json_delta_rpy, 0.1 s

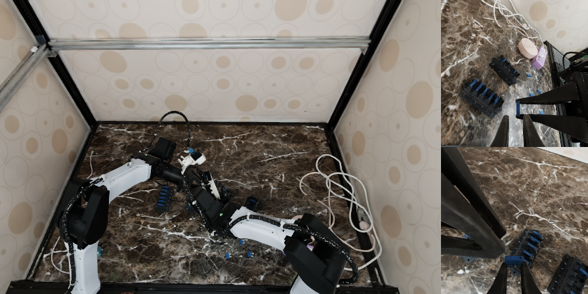R 318 -51 116, 74 6 -67, 20 -97 14, 16. L 347 -20 138, -19 -88 -44, -82 -10 56, 15. Camera -100 -74 929, 62 -1 -79, -2 -100 -1

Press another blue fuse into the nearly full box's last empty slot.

{"right": {"position": {"x": 0.9, "y": -0.2, "z": 1.8}, "rotation": {"roll": 0.2, "pitch": -0.3, "yaw": -0.2}, "grip": 0.10}, "left": {"position": {"x": -0.3, "y": -3.8, "z": -0.9}, "grip": 0.17}}
